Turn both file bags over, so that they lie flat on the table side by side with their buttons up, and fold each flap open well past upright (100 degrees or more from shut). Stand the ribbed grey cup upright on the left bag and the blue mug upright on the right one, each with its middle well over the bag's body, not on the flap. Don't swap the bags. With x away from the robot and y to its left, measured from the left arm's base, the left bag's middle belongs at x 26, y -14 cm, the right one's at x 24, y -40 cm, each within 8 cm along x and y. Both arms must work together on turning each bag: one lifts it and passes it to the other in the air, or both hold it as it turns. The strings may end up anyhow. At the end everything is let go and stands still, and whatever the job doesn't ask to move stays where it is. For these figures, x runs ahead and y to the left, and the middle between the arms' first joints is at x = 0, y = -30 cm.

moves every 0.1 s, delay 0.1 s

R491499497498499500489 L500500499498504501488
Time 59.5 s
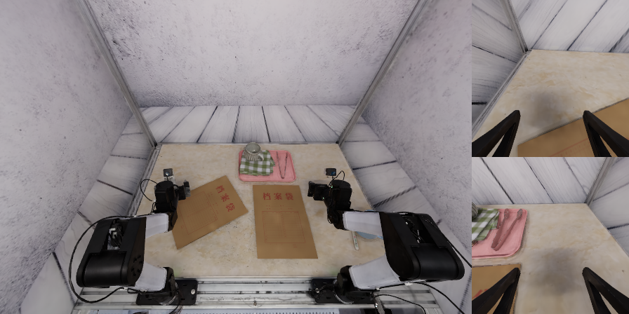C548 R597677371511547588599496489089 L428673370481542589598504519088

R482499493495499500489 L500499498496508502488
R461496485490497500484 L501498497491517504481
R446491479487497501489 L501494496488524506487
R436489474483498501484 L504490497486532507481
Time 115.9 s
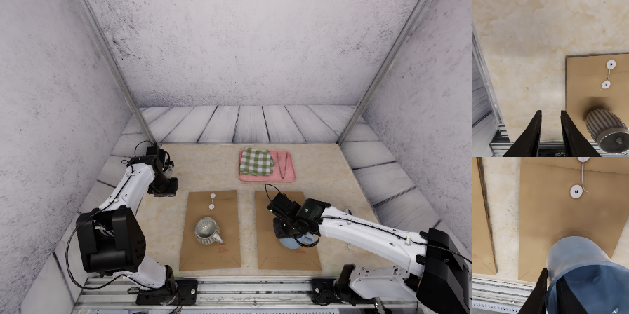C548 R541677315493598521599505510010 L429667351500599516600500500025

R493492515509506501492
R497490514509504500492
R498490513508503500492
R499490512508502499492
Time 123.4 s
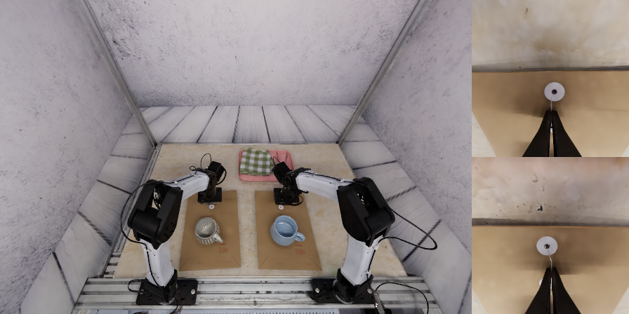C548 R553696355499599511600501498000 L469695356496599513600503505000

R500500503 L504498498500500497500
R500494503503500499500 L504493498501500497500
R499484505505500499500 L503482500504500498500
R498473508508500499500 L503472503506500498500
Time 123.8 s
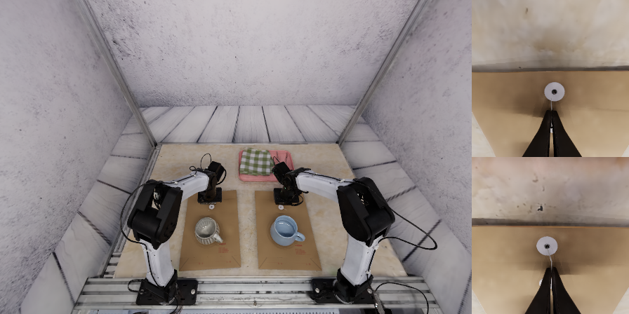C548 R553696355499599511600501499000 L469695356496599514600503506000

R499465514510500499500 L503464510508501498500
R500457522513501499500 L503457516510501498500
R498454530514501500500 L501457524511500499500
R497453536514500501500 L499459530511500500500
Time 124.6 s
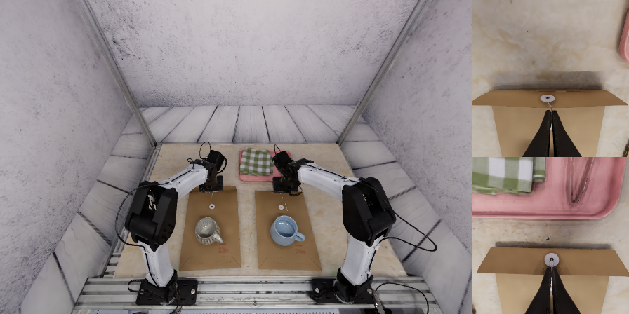C548 R552685368499597525600501499000 L471684369499596527600500506000

R503499533508500499500 L496499529505502501500
R503505531507501499500 L497497528507502501500
R503506521505500498500 L497493519505501501500
R502505511 L497491514504501501500
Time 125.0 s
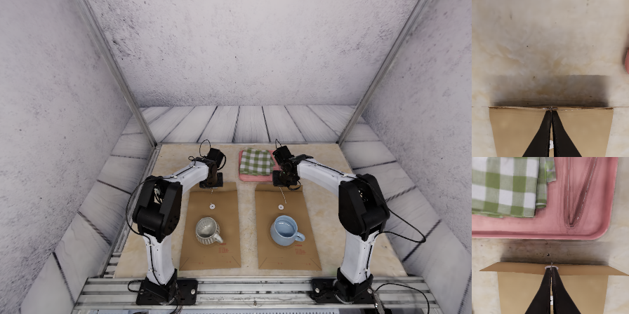C548 R552685377499595533600502498000 L470687375498595530600500506000

R502502502500500498520 L497488511504501501520
R502500498499500499520 L497488509503501501520
R500499497498500499514 L497488508503501501515
R499498495 L497488508
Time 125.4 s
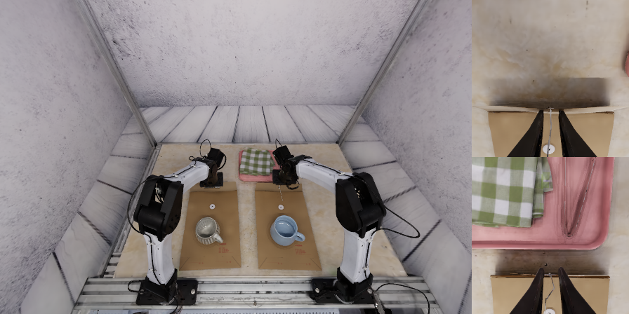C548 R553686379500594534600501498020 L471687376498595531600500505019

R499498495 L496490506
R500497497 L496493502
R500497497 L497497499
R500498498 L499498497
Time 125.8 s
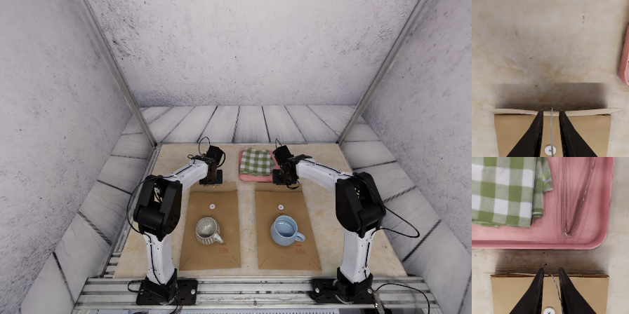C548 R553686379501594533600500498020 L470685378498594533600501505020

L500497498
L501497499
L501497500
L501497501
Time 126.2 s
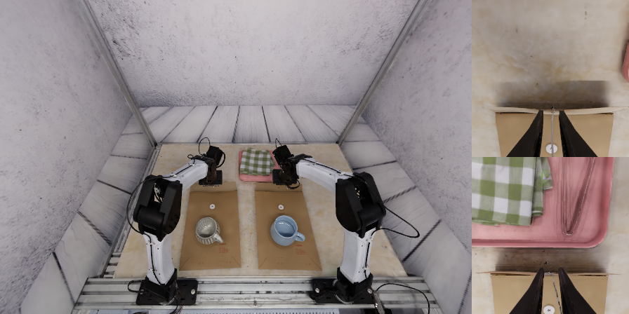C548 R553686379501595533600500498020 L469685377497595532600502504020

L501497501
L501497500
L501498500
L501498500
L501498500
R500494500 L501492500
R500488500 L501486500
R502476498 L496473498501500499509
R505465498 L491462496501500499509
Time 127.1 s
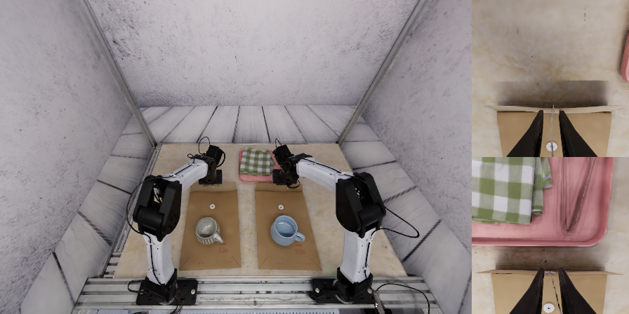C548 R553685378501595531600500498020 L469684377497595532600502504022

R516454493503500501500 L476455488500501499516
R526444489505500502500 L463452482499501500511
R543442480507500502500 L446457471498502500517
R556450470507500502500 L438462464497504500511
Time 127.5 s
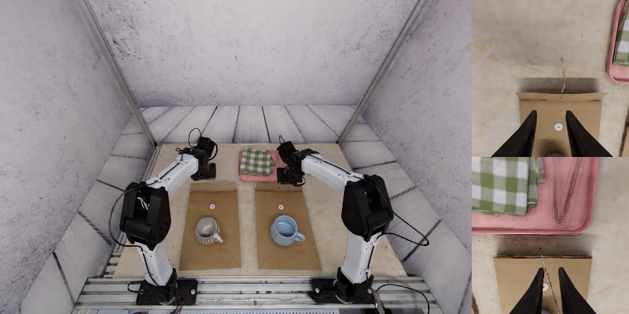C548 R560674373501596529600500497020 L459666375497593536600501506044

R560470458504500501496 L439473461495506500506
R557484455502500502500 L446482461493507500500
R550499452501501503493 L465493469493508499500
R546508450501502504495 L478501475493508499500
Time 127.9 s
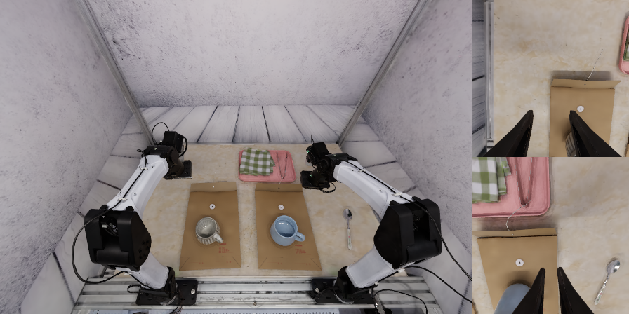C548 R579668359502596527600500493015 L440654366495592538600502508050

R542516447500503504495 L493507483494508498500
R540519449502504505500 L501509489495506498500
R539521452503504505500 L505510492496505498500
R539523452503504505500 L505509494496503498500
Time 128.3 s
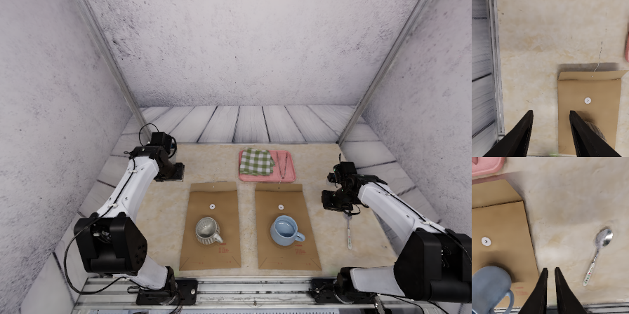C548 R597678335499599517598504482009 L435653362497593535600503503050

R536520459503503504500 L504508495497502498500
R532519465504502503500 L504508495497502498500
R523513478505499501500 L504507496498502498500
R517508487506497500500 L503505498
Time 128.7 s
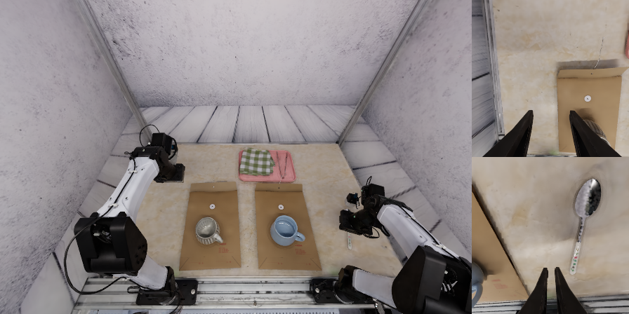C548 R608685320495599513596509472009 L436654361498594534600502501050

R510501500507495498500 L502502500
R506498506507495498500
R504497509507497497500
R503497508506498497500
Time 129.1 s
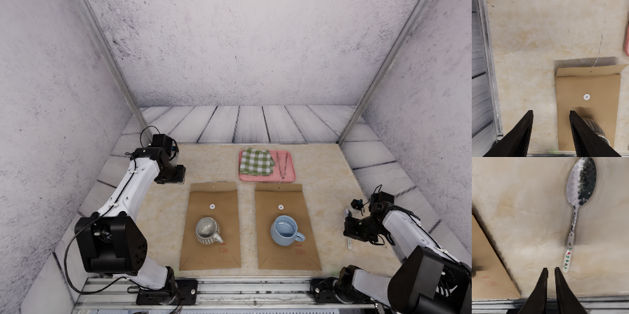C548 R610687316493599513596510474009 L437655361499594533600501500050

R503497508506499498500
R503497508506499498500
R503498507505499498500
R502499505504500499500
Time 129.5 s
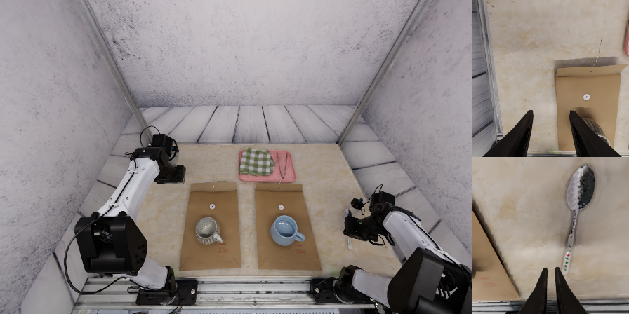C548 R611686317494598517597510476009 L437655361499594533600501500050

R501500502
R501500501
hold
hold
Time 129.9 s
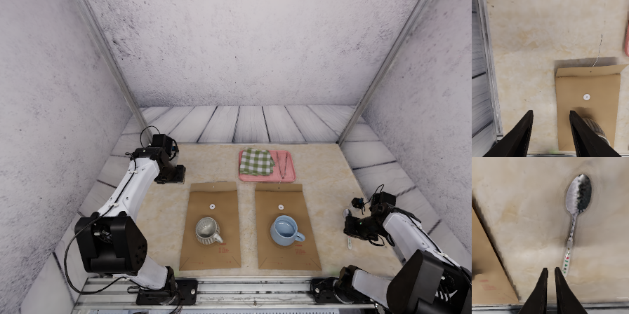C548 R611686318494598519597510476009 L437655361499594533600501500050

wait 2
R501505500
R501511501
R503521503499500500492
R504529505499500500492
R505528507
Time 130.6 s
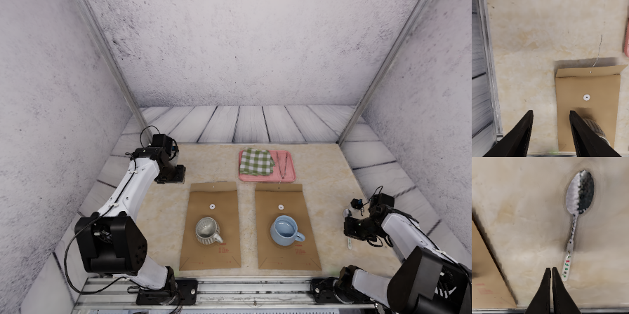C548 R611690318494598518596510476000 L437655361499594533600501500050

R506523508
R507513508
R507507506
R509503502
